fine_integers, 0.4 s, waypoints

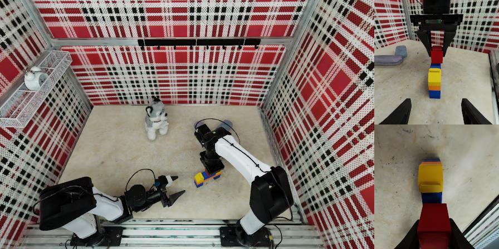R 242 -169 123, -2 0 -100, -91 -42 1, 31. L 173 -32 120, 45 -88 -13, -89 -46 0, 66. Camera -119 -73 887, 63 1 -78, 0 -100 -1
24214,-16916,12295,26446,-16874,-243,3129,17265,-3186,12030,16620,-10215,14672,6647

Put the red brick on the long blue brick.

24424,-16552,11297,26438,-16878,-246,0,17260,-3206,12035,16617,-10220,14668,6636
